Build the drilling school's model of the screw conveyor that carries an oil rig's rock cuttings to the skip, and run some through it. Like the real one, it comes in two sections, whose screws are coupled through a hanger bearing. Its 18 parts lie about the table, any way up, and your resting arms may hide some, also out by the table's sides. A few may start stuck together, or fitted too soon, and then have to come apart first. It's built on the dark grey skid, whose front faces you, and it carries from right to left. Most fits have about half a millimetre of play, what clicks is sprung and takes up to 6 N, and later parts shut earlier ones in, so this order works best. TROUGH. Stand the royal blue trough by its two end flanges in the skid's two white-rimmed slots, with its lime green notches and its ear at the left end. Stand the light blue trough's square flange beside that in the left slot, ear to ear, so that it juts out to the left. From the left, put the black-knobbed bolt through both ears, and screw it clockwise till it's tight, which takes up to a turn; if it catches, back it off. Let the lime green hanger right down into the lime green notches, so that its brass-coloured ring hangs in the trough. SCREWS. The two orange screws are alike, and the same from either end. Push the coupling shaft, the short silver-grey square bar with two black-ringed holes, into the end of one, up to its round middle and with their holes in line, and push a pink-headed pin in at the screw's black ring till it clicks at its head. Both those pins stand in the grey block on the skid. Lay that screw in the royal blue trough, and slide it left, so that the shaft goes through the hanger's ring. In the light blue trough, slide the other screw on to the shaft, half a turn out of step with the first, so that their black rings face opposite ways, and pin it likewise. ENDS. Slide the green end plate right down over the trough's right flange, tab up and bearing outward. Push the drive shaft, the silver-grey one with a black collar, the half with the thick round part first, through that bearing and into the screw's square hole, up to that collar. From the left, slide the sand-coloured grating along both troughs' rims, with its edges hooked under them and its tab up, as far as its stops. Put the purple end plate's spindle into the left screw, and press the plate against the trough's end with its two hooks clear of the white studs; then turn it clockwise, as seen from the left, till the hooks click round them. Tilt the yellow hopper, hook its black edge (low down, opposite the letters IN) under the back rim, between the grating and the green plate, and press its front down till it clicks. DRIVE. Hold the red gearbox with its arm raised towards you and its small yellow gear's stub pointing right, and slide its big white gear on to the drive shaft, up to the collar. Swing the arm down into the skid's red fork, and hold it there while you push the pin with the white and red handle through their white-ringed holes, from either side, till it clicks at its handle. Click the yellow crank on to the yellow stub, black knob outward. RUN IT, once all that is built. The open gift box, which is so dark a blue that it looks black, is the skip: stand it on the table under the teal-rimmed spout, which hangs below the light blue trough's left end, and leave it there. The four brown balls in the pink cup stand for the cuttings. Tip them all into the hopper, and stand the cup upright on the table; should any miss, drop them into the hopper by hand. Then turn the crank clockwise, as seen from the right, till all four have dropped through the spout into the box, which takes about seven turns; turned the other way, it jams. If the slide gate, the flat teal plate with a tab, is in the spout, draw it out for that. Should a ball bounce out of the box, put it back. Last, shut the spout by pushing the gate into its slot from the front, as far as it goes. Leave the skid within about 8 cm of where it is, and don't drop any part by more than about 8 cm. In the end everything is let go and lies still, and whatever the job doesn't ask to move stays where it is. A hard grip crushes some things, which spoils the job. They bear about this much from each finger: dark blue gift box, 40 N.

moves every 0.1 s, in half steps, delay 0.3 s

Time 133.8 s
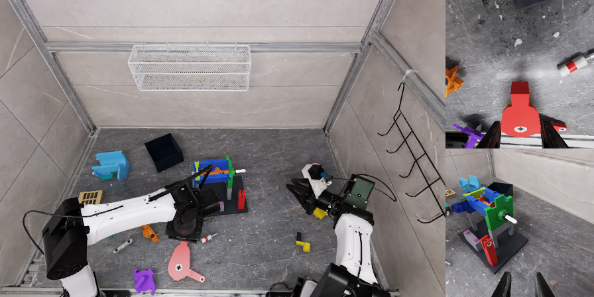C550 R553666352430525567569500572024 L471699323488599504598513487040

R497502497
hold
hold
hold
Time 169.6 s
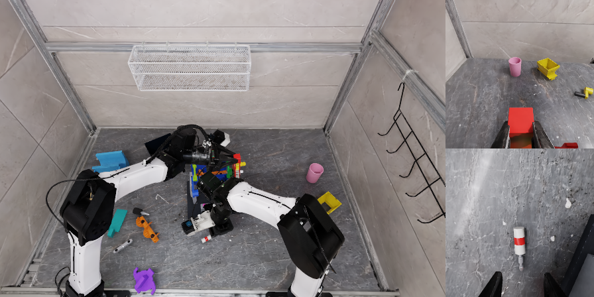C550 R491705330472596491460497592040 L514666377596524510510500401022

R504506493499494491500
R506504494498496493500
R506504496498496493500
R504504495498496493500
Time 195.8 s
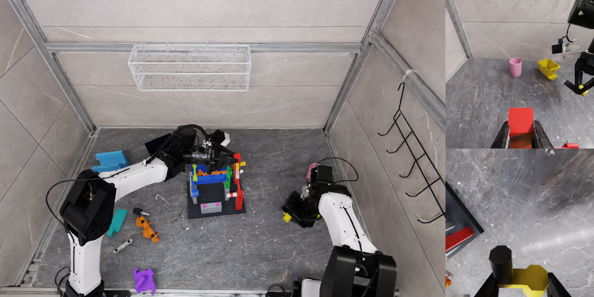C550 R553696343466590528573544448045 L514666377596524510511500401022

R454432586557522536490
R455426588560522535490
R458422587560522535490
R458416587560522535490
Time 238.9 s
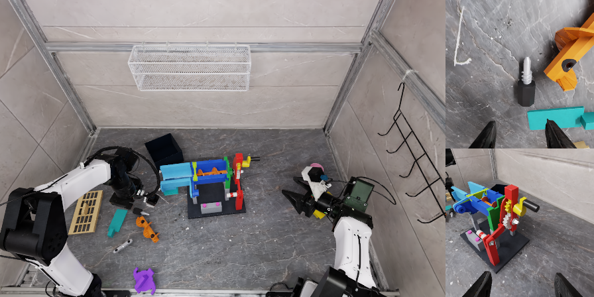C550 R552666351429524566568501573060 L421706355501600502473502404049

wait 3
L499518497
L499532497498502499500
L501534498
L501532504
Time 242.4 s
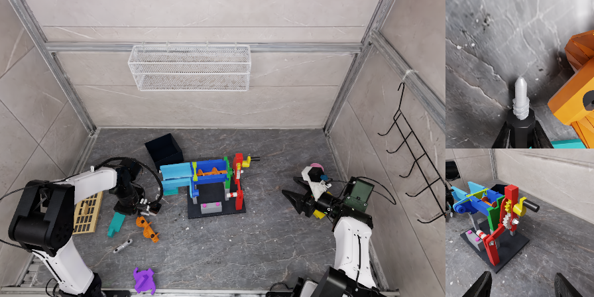C550 R552666351429524566568501573060 L420719353500600499473499404021

L558336490513482498490
L556342483511476499490
L551348480510474501490
L567370476514466503490
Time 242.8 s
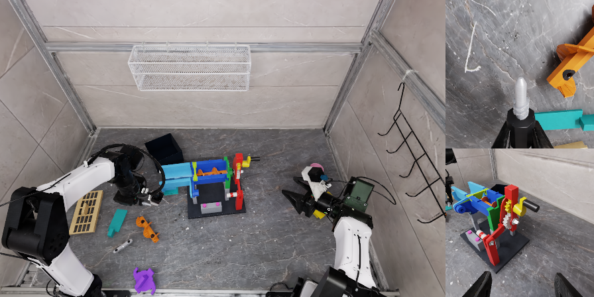C550 R552666351429524566568501573060 L426701356501600503474504403021

L582388475518462502490
L581448479518460502490
L568498487518460502490
L551532498516460503490
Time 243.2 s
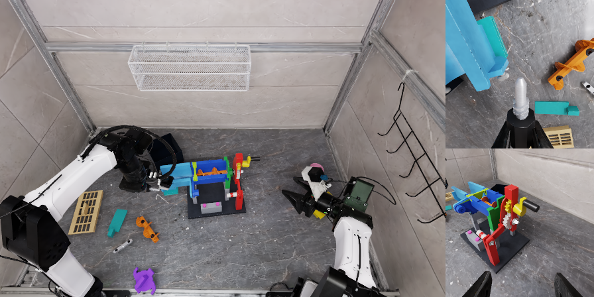C550 R552666351429524566568501573060 L438680356503599510483511402021

L530526510516468503490
L531522521519474500490
L530518523520480498490
L533520520520482498490
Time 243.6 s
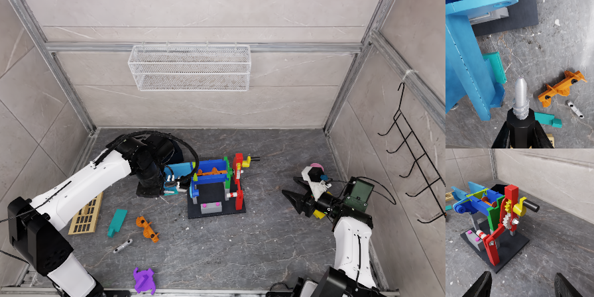C550 R552666351429524566568501573060 L450679351499599513496513401021

L528514518518486498490
L524510517516488497490
L521506518516488497490
L522506516515490499490
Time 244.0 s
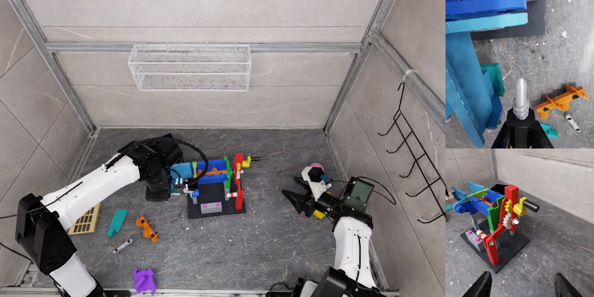C550 R552666351429524566568501573060 L454684351498599516503516401021

L523508514515490499490
L521508513515492499490
L518506515515492499490
L518504515513492498490
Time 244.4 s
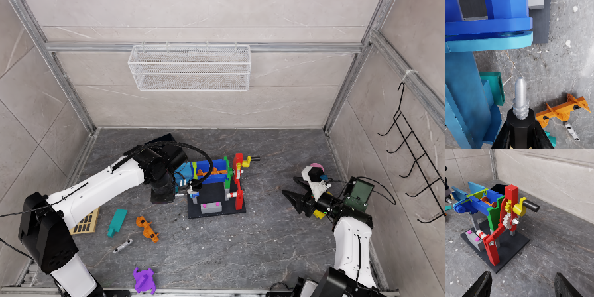C550 R552666351429524566568501573060 L456686352497598519507519402021

L514500515513492500490
L511496512513494500490
L509494511511496499490
L507492511511496499490
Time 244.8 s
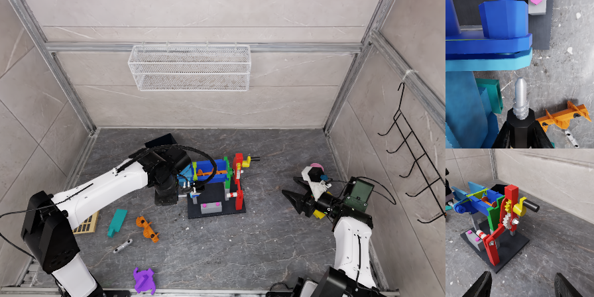C550 R552666351429524566568501573060 L458689352497598520509520402021

L507492511511496499490
L507492511511496499490
L505492510509498499490
L504494508507498498490
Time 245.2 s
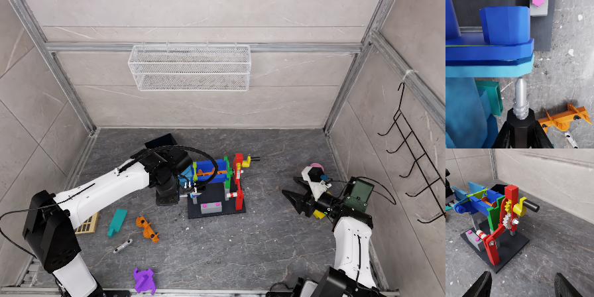C550 R552666351429524566568501573060 L459689352497598521510521403021

L501494504
L499494502
L500494500
L501494498
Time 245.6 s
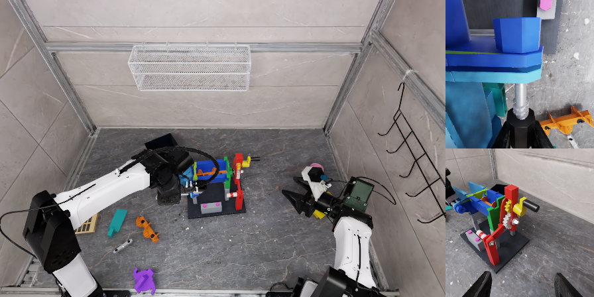C550 R552666351429524566568501573060 L459689354496597524511524404021

L501494498
L501494498
L501494498
L500494500
L500494500
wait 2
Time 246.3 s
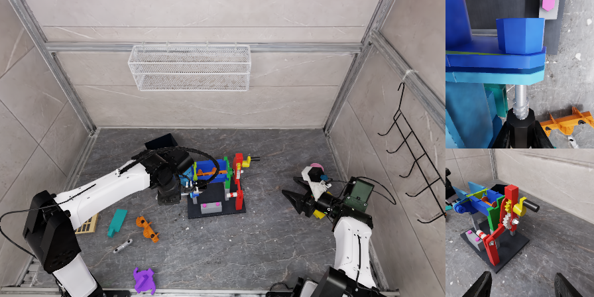C550 R552666351429524566568501573060 L459689354496597525511525404021

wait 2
L506500500
L513500500
L515500501499500502490
L520498503
L521500505
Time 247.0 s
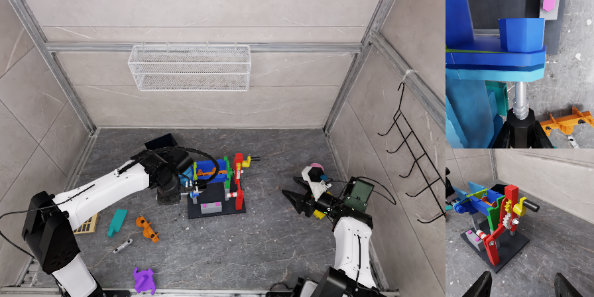C550 R552666351429524566568501573060 L459688354497597525511525404021

L521506507
L519512506
L517512506
L513510505
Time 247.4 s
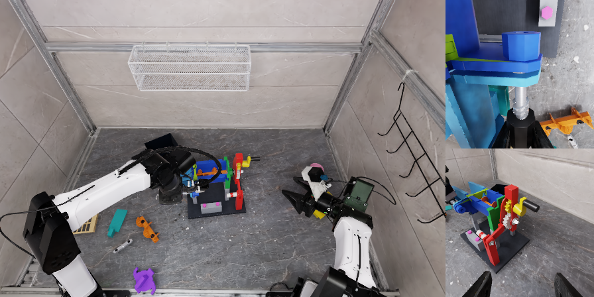C550 R552666351429524566568501573060 L461687354497596526511527404021

L513508505
L513508505
L513508506
L511508506
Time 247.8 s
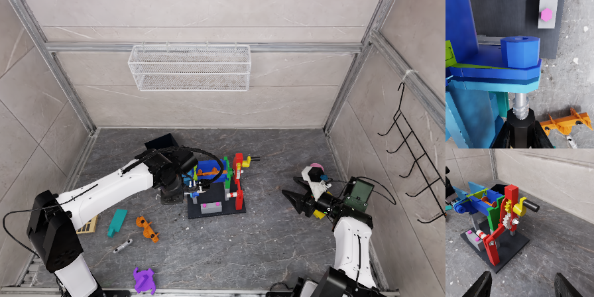C550 R552666351429524566568501573060 L462687354496596526511526404021

L505506504
L499506502
L500504500
hold
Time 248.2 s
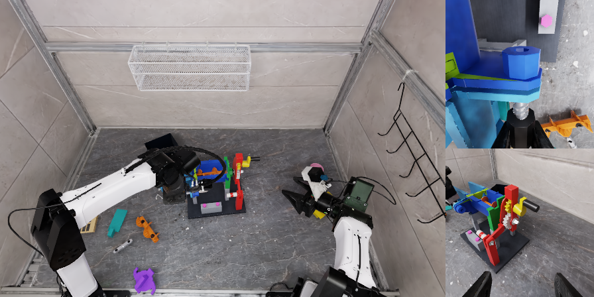C550 R552666351429524566568501573060 L463687354496597526511526404021

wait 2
L501502503
L504504501
L508504503
L512502502
L516498503
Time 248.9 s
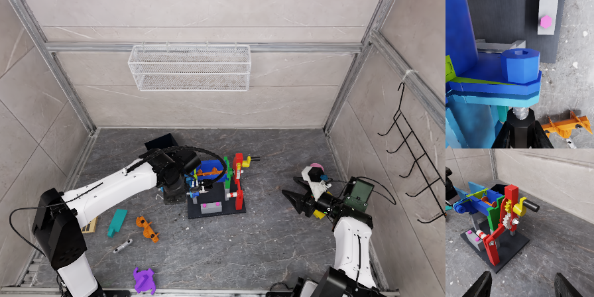C550 R552666351429524566568501573060 L464688354496597525511525404021

L518498502
L524498504
L525498507
L521498505
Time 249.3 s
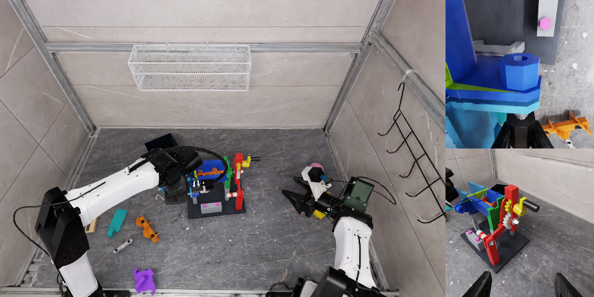C550 R552666351429524566568501573060 L465689354495597524511524404021

L519498506
L517500506506500496490
L517500506506502496490
L517500506506502496490
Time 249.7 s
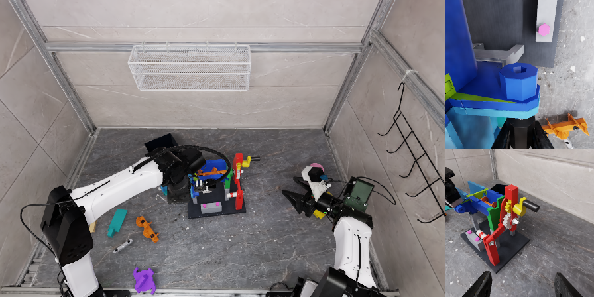C550 R552666351429524566568501573060 L466688354494597523511524404021

L517500506506502496490
L517500506506502496490
L517500506504502495490
L515502505504502495490
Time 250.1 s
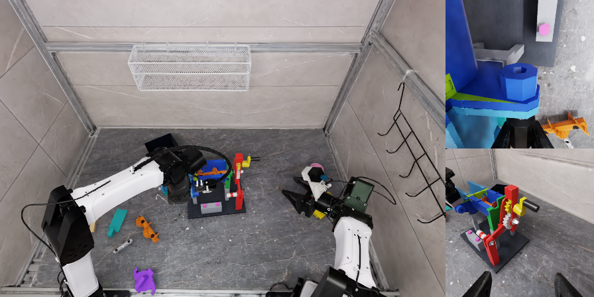C550 R552666351429524566568501573060 L466688354493597524511524404021

L515502505502502494490
L515502505502502494490
L513502505502502494490
L513502505502502494490
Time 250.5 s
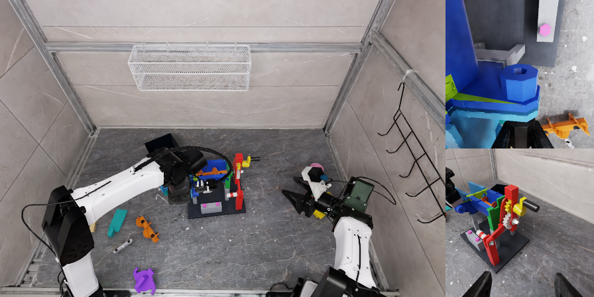C550 R552666351429524566568501573060 L466688354492597525511525404021

L513502505502502494490
L513502505502502494490
L513502505502502494490
L513502505502502494490
L513502505502502494490
L509502505503500492490
L504500506503500491490
L499500504503500491490
L495500502501500490490
L499500502501500492490
L502498501500500494490
L504498499
L506498500
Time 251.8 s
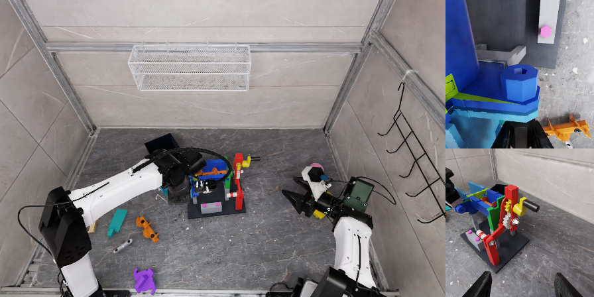C550 R552666351429524566568501573060 L466688354494596526511527404021

L512498502
L516498501
L518498504
L516498503
L504500501
L504500501
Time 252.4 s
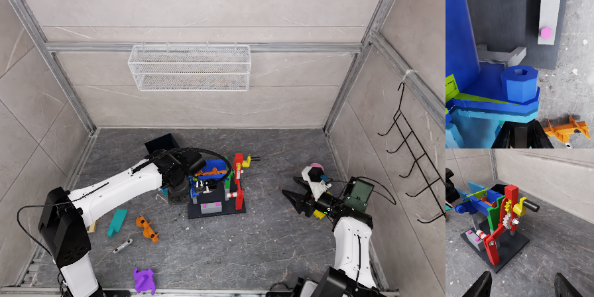C550 R552666351429524566568501573060 L467688354495596526512527404021

L504500501
L504500501
L504500501
L504500501
L504500501
L504500501
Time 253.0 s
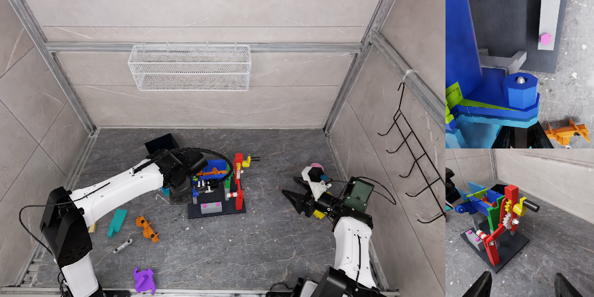C550 R552666351429524566568501573060 L468688355496596527512527405021

L504500501
L504500501
L504500501
L504500501
L508498507516500497490
L513496513532500498490
L514494513545500498490
L516494516553500499490
L516492516553500499490
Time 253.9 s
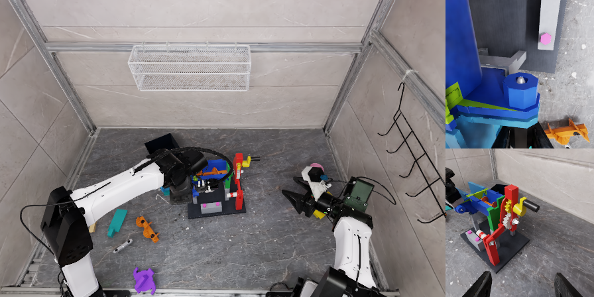C550 R552666351429524566568501573060 L468688355496596528512528405021

L516492514555500500490
L516490514555500500490
L516490514556500498490
L516488514556500498490
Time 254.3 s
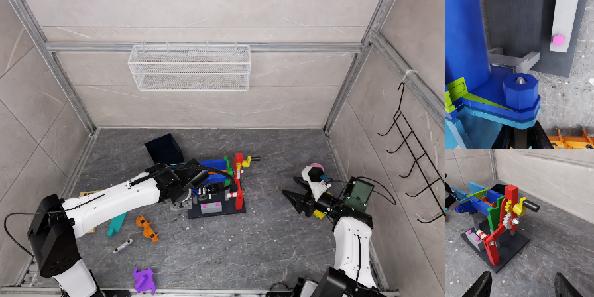C550 R552666351429524566568501573060 L468688355494588547511547413021

L516488514556500498490
L516486514554500497490
L515486511554500497490
L513486511553500499490
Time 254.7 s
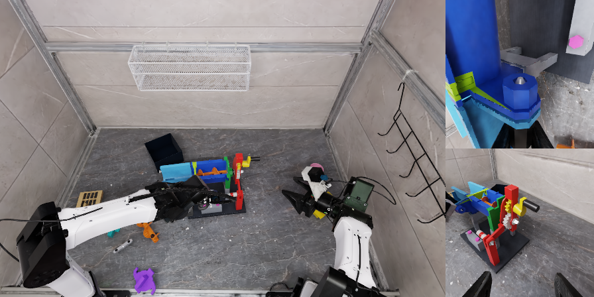C550 R552666351429524566568501573060 L468688356491574567509567426021

L510484508552502501490
L507486504548502502490
L506486502544502502490
L506486502539502503490
